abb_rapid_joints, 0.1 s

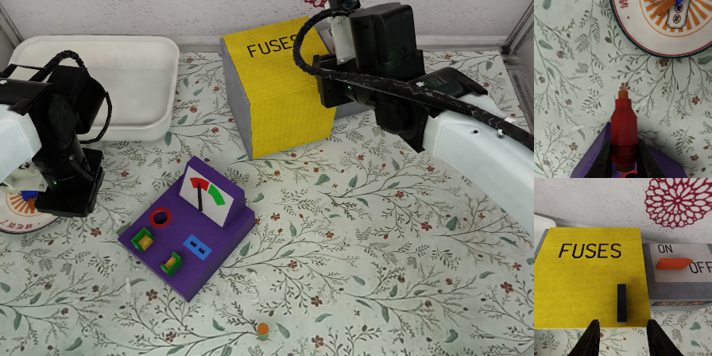R joints 24 103 87 -21 5 4, 482 -101 227, 78 25 -57, 31 -95 0, 39. L joints -8 98 79 -74 -10 -95, 297 291 120, 1 17 -99, 100 -7 -1, 21. Camera 15 5 708, 49 -1 -87, -1 -100 0
T_ROB_R: MoveAbsJ [23.6,102.7,86.8,-21.4,5.1,4.4], vmax, fine, tool0;
T_ROB_R: g_MoveTo 39.4;
T_ROB_L: MoveAbsJ [-7.5,97.8,79.0,-73.5,-9.8,-94.9], vmax, fine, tool0;
T_ROB_L: g_MoveTo 20.5;

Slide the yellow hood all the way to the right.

T_ROB_R: g_MoveTo 39.6;
T_ROB_L: MoveAbsJ [-5.7,100.2,87.1,-79.5,6.1,-90.6], vmax, fine, tool0;
T_ROB_L: g_MoveTo 0.0;
